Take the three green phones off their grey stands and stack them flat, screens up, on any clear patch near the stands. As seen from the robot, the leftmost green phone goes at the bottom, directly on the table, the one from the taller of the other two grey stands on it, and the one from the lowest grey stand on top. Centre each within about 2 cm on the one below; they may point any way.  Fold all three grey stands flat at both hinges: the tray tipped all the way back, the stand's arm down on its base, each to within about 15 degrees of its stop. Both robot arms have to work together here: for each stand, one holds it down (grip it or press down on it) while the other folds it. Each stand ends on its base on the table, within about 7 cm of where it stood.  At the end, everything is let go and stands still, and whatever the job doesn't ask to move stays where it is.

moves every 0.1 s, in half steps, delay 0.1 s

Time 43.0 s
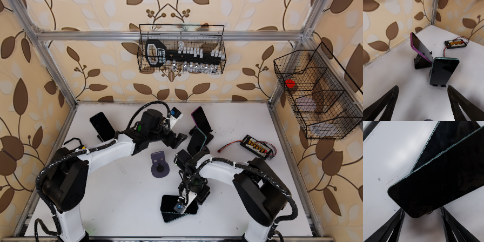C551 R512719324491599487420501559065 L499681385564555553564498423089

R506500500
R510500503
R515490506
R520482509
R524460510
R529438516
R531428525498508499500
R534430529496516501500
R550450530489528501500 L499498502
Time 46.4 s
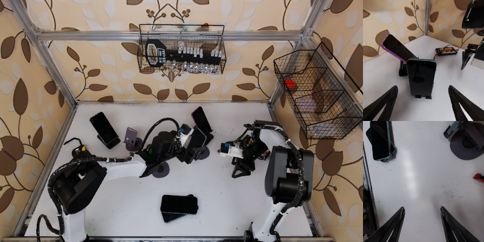C551 R556704349455588487521525595065 L513688374571538559565497424092

R509496498491506504500
R505494495491504504500
R505494495493504502500
R507494496493504502500
R508496494493504502500
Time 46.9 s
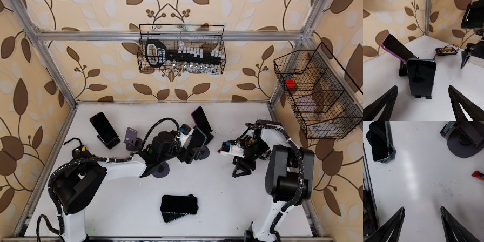C551 R556704350454588486522526594065 L513688374571539559565497424092

R505496495493502502500
R503498495
hold
hold
hold
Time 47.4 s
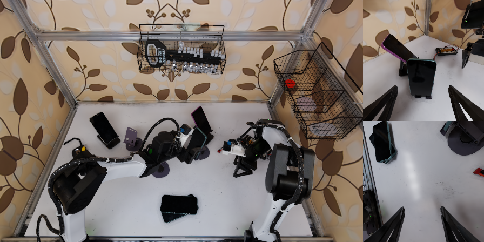C551 R557704349453587484524530592065 L513688374571539559565497424092

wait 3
L509504506502504501500
L520508511502508501500
L528520528503512503500
L537530541504516501500
L535530540504514501500
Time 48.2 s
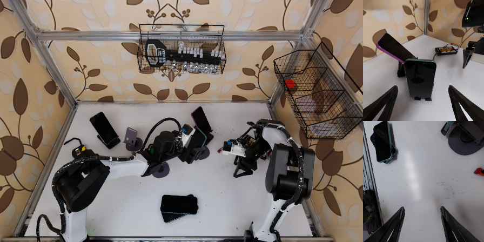C551 R557704349453587484524530592065 L515690376572539557563497422092

L526526536504510501500
L525514525504508499500
L526506519505506497500
L523504514505506497500
L518502511505504497500
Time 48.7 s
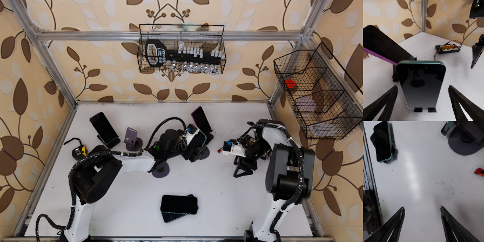C551 R557704349453587484523530593065 L519696380574540555560498420092

L514500508505504497500
L513496507505504497500
L513496507504504499500
L513498507
L511498507
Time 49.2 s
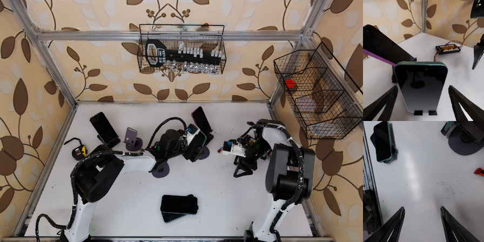C551 R557704349453587484523530593065 L520696381574539555560498420092

L509500504
L506502500500504500466
L502500501501502498466
L500496500501502498482
L500494500500500500488
